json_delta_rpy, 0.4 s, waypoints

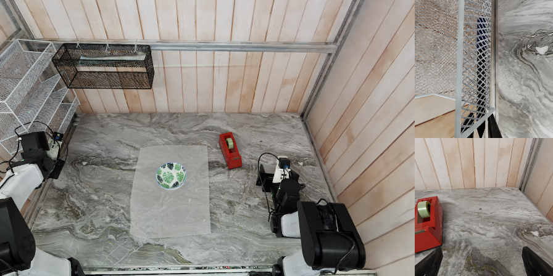R 363 -330 115, 97 -8 -22, -9 -100 -1, 93. L 366 489 142, 48 50 -72, 0 -82 -57, 16. Camera -115 -61 877, 63 -2 -77, -2 -100 2

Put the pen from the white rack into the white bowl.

{"right": {"position": {"x": 0.1, "y": 0.0, "z": 0.1}}, "left": {"position": {"x": 1.0, "y": 1.3, "z": 1.5}, "rotation": {"roll": 0.0, "pitch": -0.1, "yaw": -0.1}, "grip": 0.00}}
